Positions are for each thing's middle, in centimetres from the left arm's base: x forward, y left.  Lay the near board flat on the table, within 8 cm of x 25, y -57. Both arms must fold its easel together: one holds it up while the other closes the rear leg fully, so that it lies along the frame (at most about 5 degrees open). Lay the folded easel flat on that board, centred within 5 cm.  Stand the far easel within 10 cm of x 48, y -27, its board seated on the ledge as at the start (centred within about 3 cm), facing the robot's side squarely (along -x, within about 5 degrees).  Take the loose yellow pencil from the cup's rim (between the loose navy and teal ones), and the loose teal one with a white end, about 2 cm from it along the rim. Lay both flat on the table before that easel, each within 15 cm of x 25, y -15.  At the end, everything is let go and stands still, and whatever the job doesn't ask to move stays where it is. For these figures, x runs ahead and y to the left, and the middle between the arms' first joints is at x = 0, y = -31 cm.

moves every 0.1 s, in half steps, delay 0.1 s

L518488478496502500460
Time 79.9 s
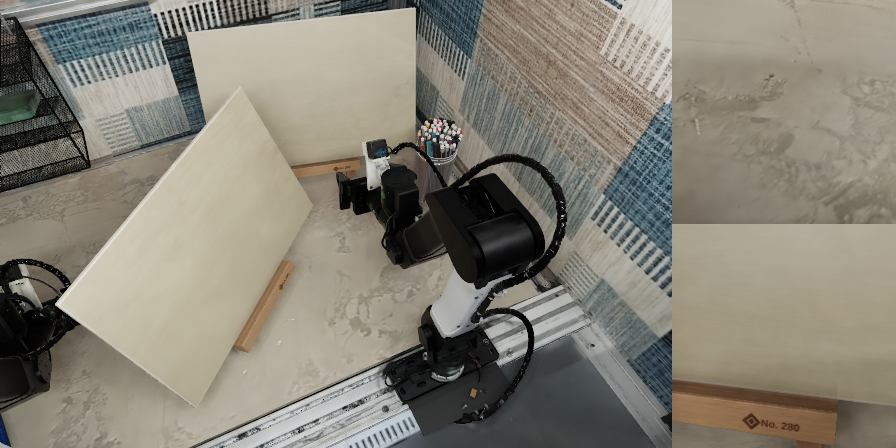C554 R512685420465522591594503535094 L367703354472548583593492536093

L536476456494504499460
L564454422489506498473
L582440403488508497493
L595450389481510496500
L597472379474510493500
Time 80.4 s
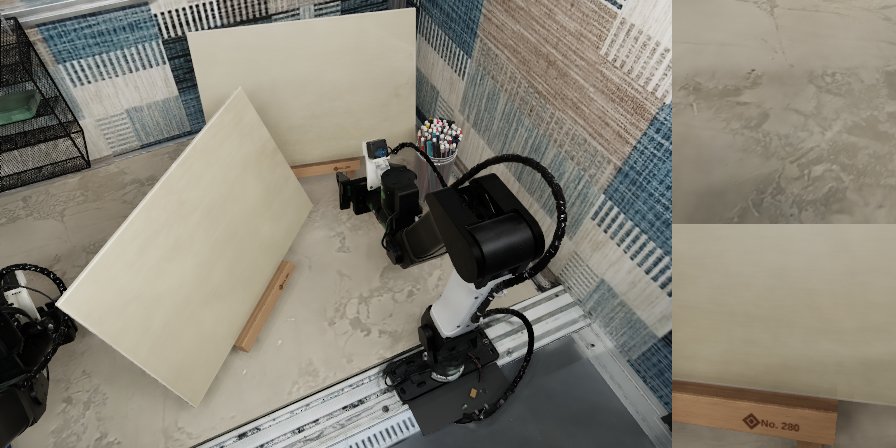C554 R512685420465522591594503535094 L376690344473545585594493534048

L595504375467512489500
L590518375461512488500
L592512376462518489500
L594494377466522491500
L597474372470532491500
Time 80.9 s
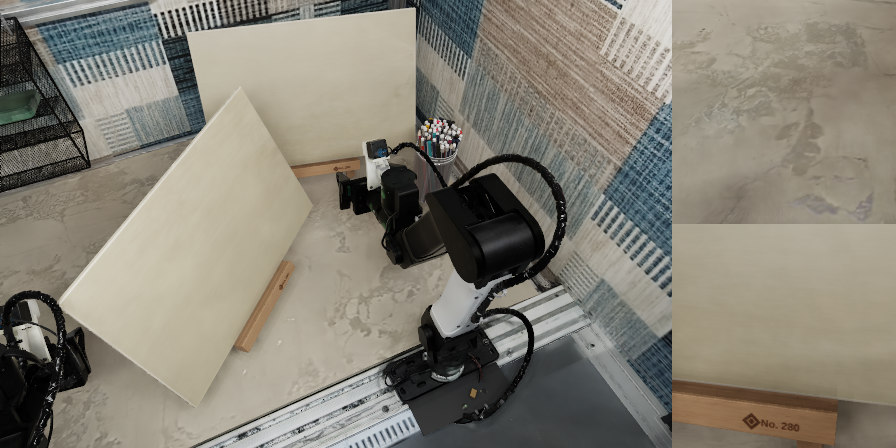C554 R512685420465522591594503535094 L393682326481550585597494525048

L601466365470540491500
L605464370464556490500
L612464374458570488500
L608474399451574492500
L613482421447582496500
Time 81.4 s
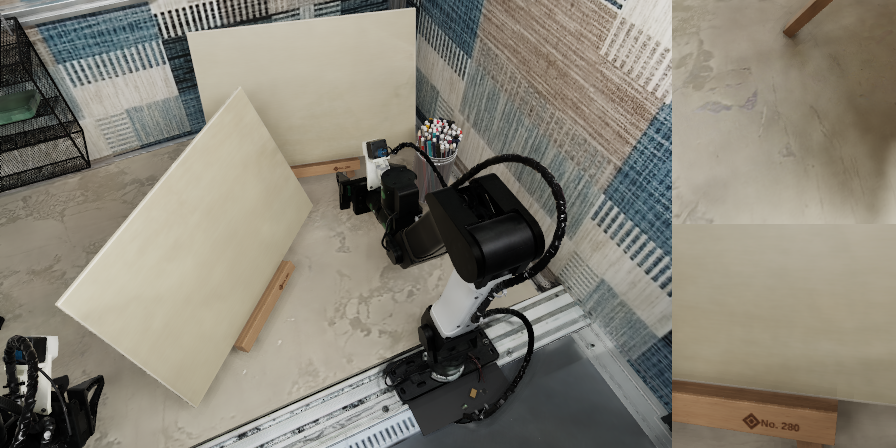C554 R512685420465522591594503535094 L414669303512562578599491492048

L628496451447578510500
L623498479458560526500
L608512535487520544500
L604524575514500553500
L606532607542498554500
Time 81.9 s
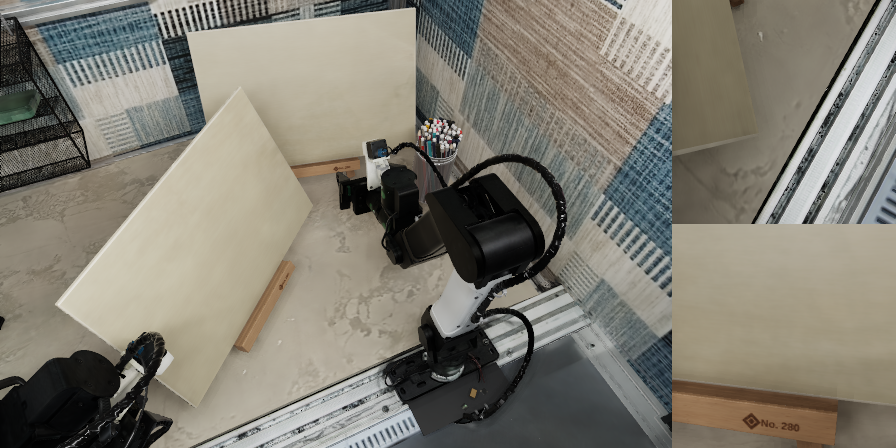C554 R512685420465522591594503535094 L442672294532587536579496439048

L603532631560494551500
L589528654574492547500
L582526662580494546500
L580524665581498547500
L577528666579500550500
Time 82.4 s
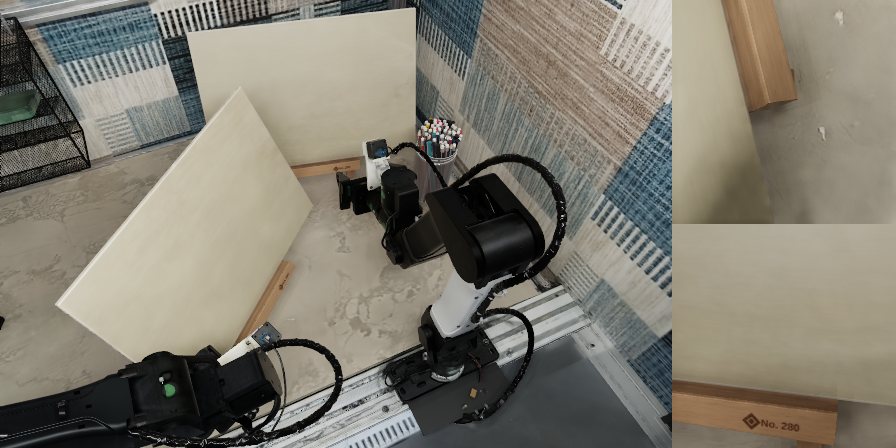C554 R512685420465522591594503535094 L459688316495581559569546444048

L574528667580498553500
L569526668580496553500
L555514648571492548500
L544500625562490540500
L528474580547492524500
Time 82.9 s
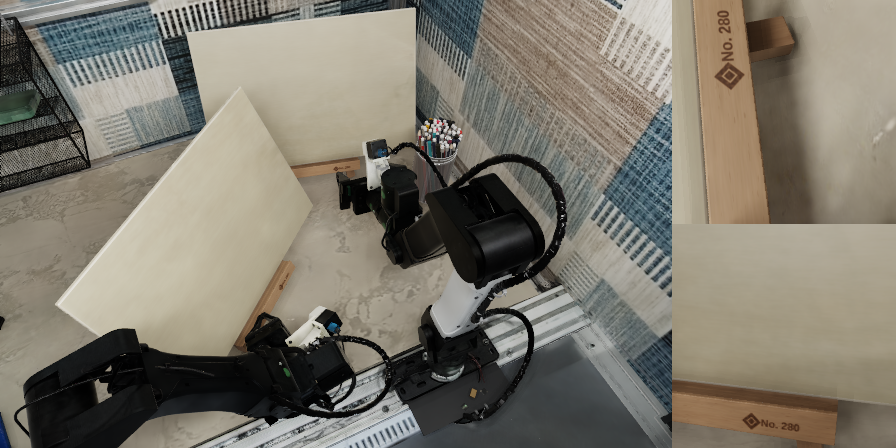C554 R512685420465522591594503535094 L471705343472547584542585467048

L516462547533494511500
L507460523522494506500
L505470515514496504500
L503478511510496503500
L501484510508496502500
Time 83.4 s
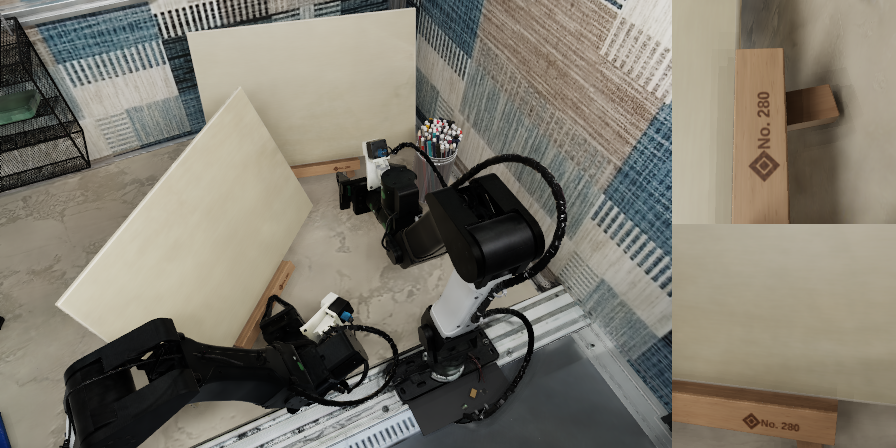C554 R512685420465522591594503535094 L474703350468533589536591480048

L500486507506496501500
L500494504
hold
L496506500
L496506500
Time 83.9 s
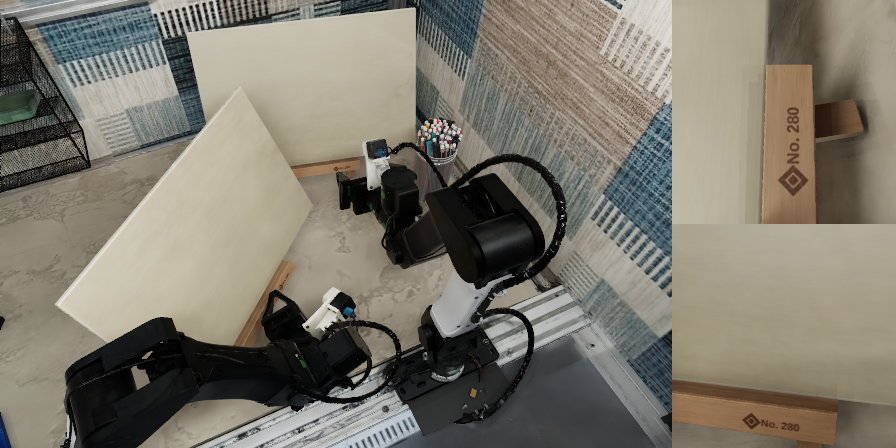C554 R512685420465522591594503535094 L474700351466529590536592484048

L498504499
L498502499
hold
hold
hold
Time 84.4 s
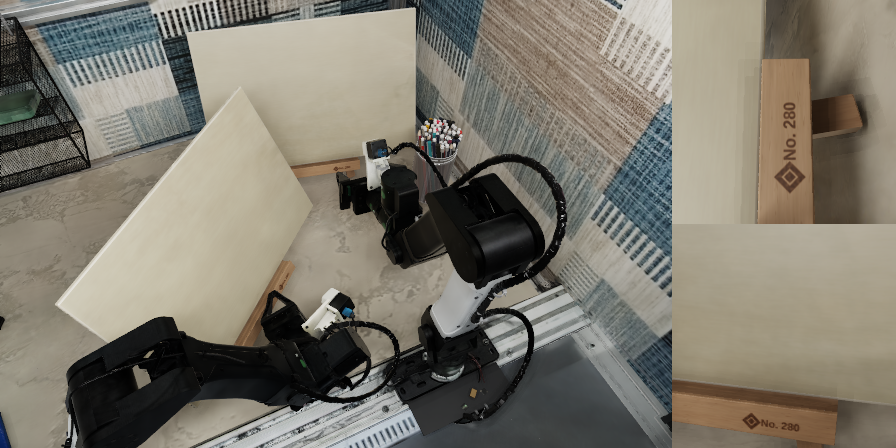C554 R512685420465522591594503535094 L474700351466529589535592483048

L497504512
L492508528
L492512537
L492516537
L497520528
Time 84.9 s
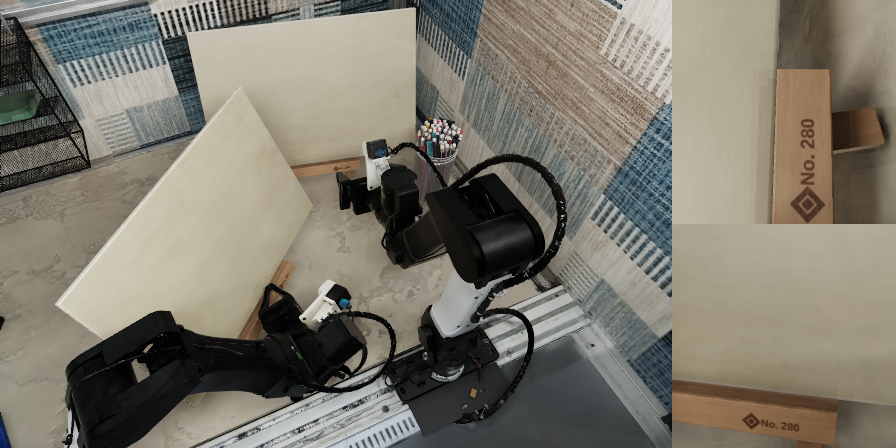C554 R512685420465522591594503535094 L472700356464528589536592486048

L499520521496506500500
L501520517496506500500
L502518508496506500500
L502518508496508500500
L501518510496508500500
